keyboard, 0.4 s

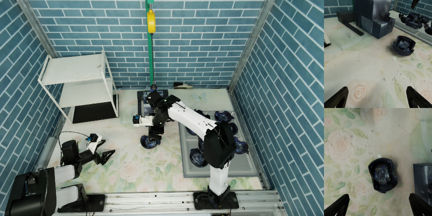R -49 738 436, -39 92 -1, -2 0 100, 91. L -273 817 393, 69 35 64, 71 -15 -69, 89. Camera 896, 1 78 62, 100 -1 0

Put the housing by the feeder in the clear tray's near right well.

R> a12 f27 w7 q4 l6
